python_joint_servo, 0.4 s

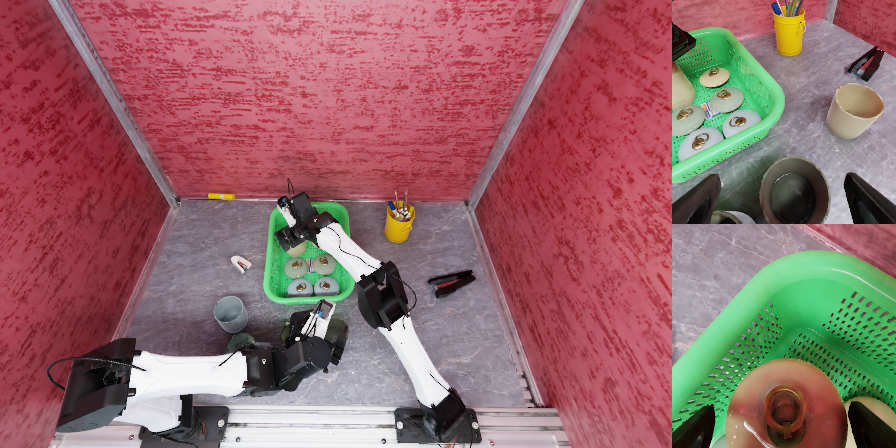R joints 35 149 140 -41 -3 -3, 522 86 99, 48 41 -78, 65 -76 -1, 88. L joints -75 84 45 1 -40 -26, 200 -36 160, 78 -42 -47, -48 -88 -1, 88. Camera -96 -51 923, 62 0 -78, 1 -100 1
right.servo_j([0.618, 2.603, 2.439, -0.723, -0.058, -0.045])
right.gripper.move(0.088)
left.servo_j([-1.316, 1.462, 0.789, 0.015, -0.706, -0.459])
left.gripper.move(0.088)

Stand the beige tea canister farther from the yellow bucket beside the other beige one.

right.servo_j([0.618, 2.607, 2.361, -0.645, -0.056, -0.039])
right.gripper.move(0.089)
left.gripper.move(0.089)
